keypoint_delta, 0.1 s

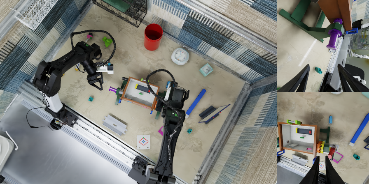R 131 976 128, -7 94 33, 96 15 -23, 17. L -207 1080 242, 39 64 -66, 8 -74 -67, 69. Camera 1189, 0 98 18, 100 0 0

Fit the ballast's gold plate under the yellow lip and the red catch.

R518493460504494516496492522 L488498498508519513484511516
